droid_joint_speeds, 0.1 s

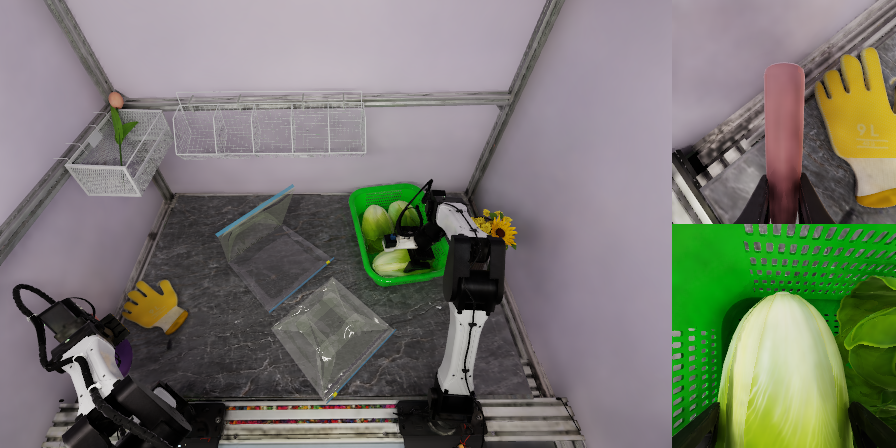R joints -5 123 97 -64 -25 -105, 417 -268 70, 4 42 -91, 98 14 10, 91. L joints 52 56 32 -31 0 0, 164 506 108, 36 45 -82, 78 -63 0, 18. Camera -127 -65 894, 63 0 -77, -1 -100 -1

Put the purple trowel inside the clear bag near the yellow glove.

[0.00, -0.03, 0.25, -0.29, 0.00, 0.01, 0.00, 0.00, 0.00, 0.00, 0.00, 0.00, 0.00, 1.00]
